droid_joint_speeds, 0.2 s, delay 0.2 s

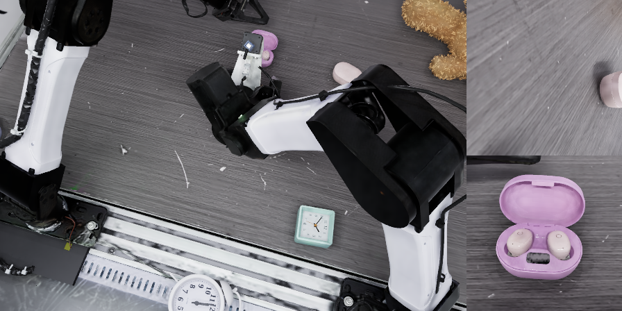R joints 59 120 64 11 48 36, 348 33 44, 87 2 -49, 3 -100 1, 77. L joints -14 138 102 -24 55 -6, 489 50 53, 8 -86 -50, -42 -49 77, 0. Camera -96 -56 703, 38 11 -92, 28 -96 0

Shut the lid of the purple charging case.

[-0.10, 0.25, 0.27, -0.03, 0.02, 0.02, 0.18, 0.00, 0.00, 0.00, -0.03, -0.01, -0.01, 0.99]
